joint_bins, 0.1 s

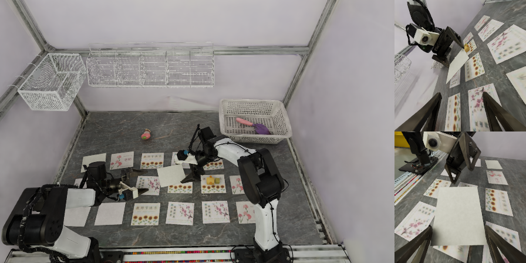R joints 25 117 81 -41 -57 -74, 313 -3 93, -24 81 -53, 96 28 -1, 88. L joints 1 90 23 25 68 91, 274 148 90, 28 -93 -24, -65 0 -76, 72. Camera -109 -56 883, 63 -2 -78, -2 -100 1

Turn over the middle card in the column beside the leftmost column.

128 128 128 128 128 128 237 118 137 127 149 122 134 201
